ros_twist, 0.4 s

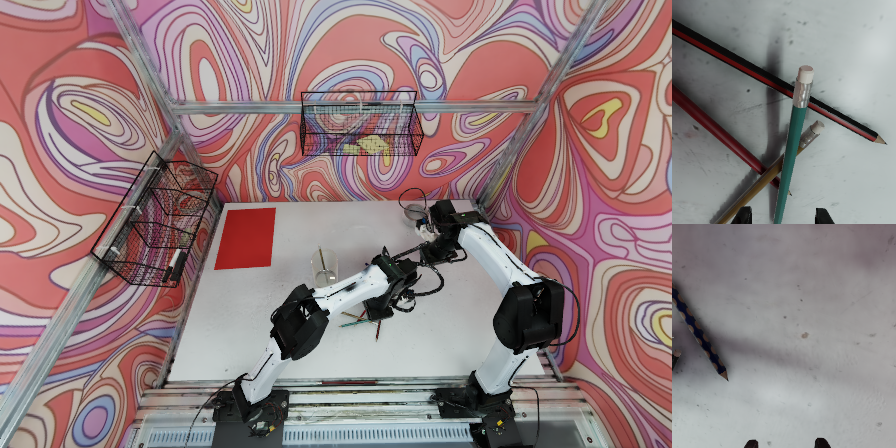R 367 -220 137, 13 12 -98, 28 -96 -8, 25. L 228 -38 71, -2 8 -100, -97 -25 0, 27. Camera -84 69 904, 62 0 -78, -1 -100 -1

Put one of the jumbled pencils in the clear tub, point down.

right_twist: {linear: {x: 0.005, y: -0.037, z: -0.014}, angular: {x: -0.11, y: 0.16, z: -0.04}}
right_gripper: {position: 0.026}
left_twist: {linear: {x: 0.007, y: -0.042, z: -0.010}, angular: {x: 0.01, y: 0.01, z: -0.09}}
left_gripper: {position: 0.026}
